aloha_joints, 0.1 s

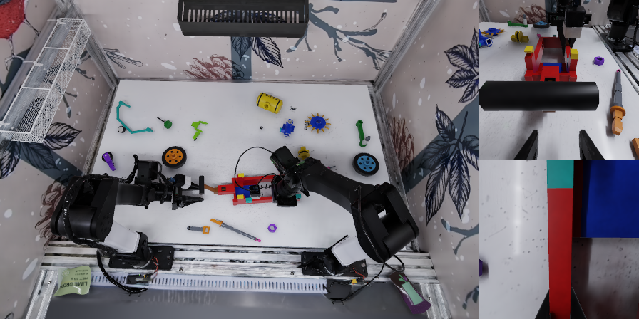R joints 34 89 48 -43 -12 -61, 199 -124 27, -3 25 -97, 99 10 0, 12. L joints -3 90 19 10 75 59, 201 130 57, 7 -96 -25, -100 -8 3, 36. Camera -100 -22 908, 45 3 -89, 4 -100 -1
[-0.054, 1.574, 0.323, 0.179, 1.303, 1.027, 0.39, 0.598, 1.547, 0.836, -0.751, -0.216, -1.067, 0.13]

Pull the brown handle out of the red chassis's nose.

[-0.124, 1.627, 0.284, 0.535, 1.242, 0.783, 0.37, 0.598, 1.547, 0.836, -0.751, -0.217, -1.068, 0.00]
